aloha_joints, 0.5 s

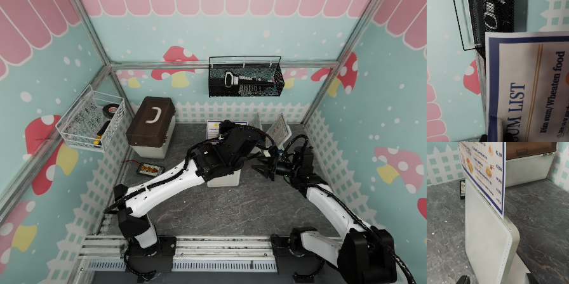R joints 5 65 37 0 -57 -22, 284 -136 232, 40 88 -27, 91 -42 -2, 38. L joints -64 97 109 -36 -63 71, 317 -1 437, 98 3 -20, -20 4 -98, 8. Camera -119 48 881, 62 0 -78, 0 -100 0
[-1.122, 1.698, 1.894, -0.635, -1.098, 1.231, 0.09, 0.084, 1.135, 0.649, 0.003, -0.989, -0.388, 0.40]

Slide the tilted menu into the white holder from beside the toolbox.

[-1.121, 1.699, 1.888, -0.603, -1.098, 1.237, 0.00, 0.084, 1.135, 0.649, 0.003, -0.989, -0.388, 0.40]
